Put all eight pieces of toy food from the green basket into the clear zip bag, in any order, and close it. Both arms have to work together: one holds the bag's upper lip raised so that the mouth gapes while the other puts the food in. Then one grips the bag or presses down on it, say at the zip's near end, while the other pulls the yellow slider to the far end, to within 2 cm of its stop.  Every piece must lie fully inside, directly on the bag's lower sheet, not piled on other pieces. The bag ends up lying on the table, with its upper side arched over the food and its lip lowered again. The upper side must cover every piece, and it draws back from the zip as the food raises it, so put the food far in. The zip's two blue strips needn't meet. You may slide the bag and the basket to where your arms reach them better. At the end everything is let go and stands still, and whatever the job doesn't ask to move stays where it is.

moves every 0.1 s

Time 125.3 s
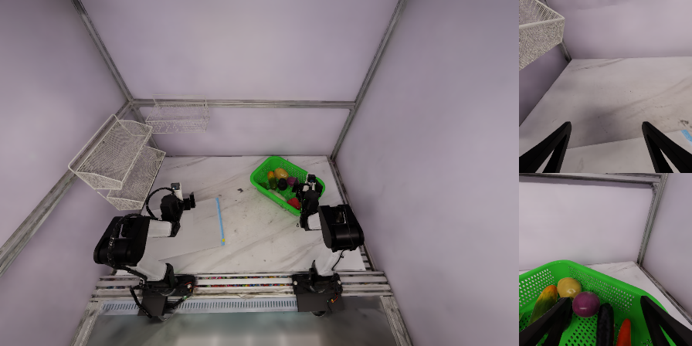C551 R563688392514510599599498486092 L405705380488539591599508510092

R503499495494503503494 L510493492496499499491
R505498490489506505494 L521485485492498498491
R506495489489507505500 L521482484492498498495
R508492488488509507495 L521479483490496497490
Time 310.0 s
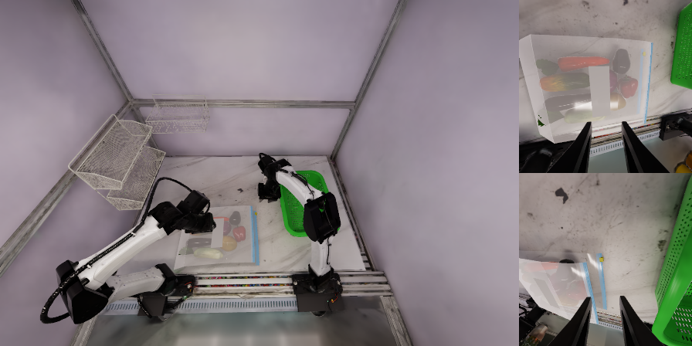C551 R509695363479598497598521502037 L452685328525593526596474501036

R501502501 L500499503
R500502501
R499502501
R499501501
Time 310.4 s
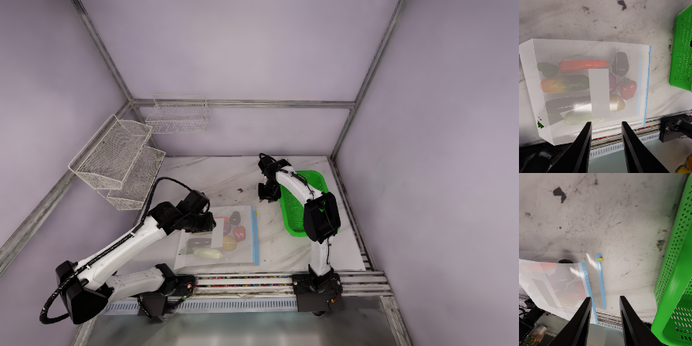C551 R509695363479598497598521502037 L452685328526593527596473501036

R499501501
R499501502
R499501501
R499501501
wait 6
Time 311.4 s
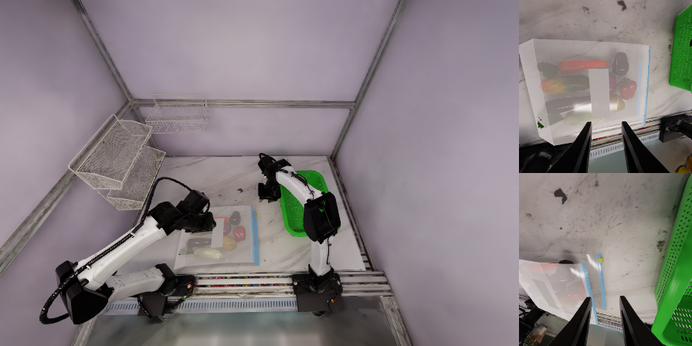C551 R509695363479598498598521502037 L452685328526593527596473501036

hold
hold
hold
hold
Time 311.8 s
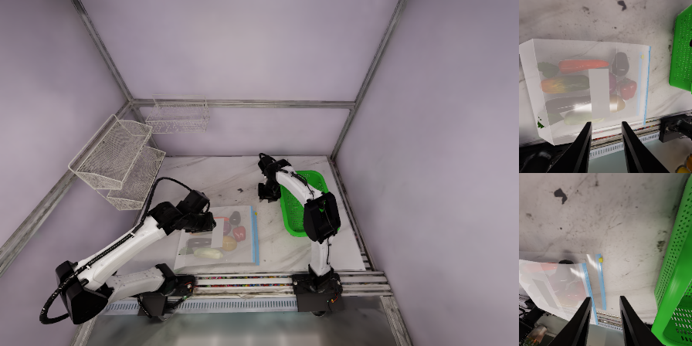C551 R509695363479598498598521502037 L452685328526593527596473501036

hold
hold
hold
hold
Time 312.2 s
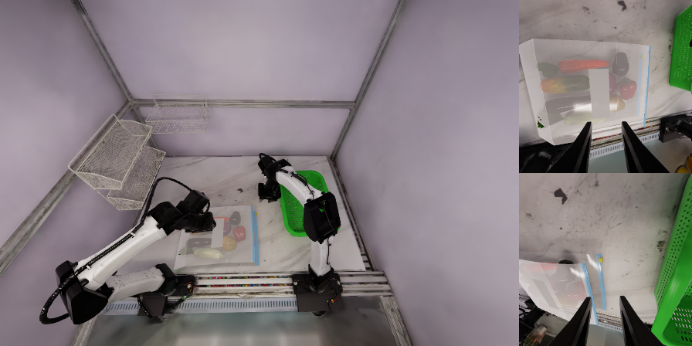C551 R509695363479598498598521502037 L452685328526593527596473501036

done
